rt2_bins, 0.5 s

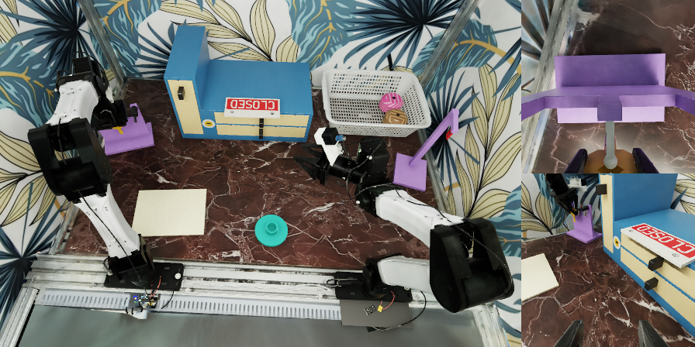R 294 -98 191, 46 87 -18, 88 -47 0, 40. L 416 458 126, 33 13 -94, 32 -95 -1, 32. Camera -173 6 848, 52 0 -86, 4 -100 2

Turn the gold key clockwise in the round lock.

0 127 130 131 150 153 128 141 112 115 135 125 117 123 255
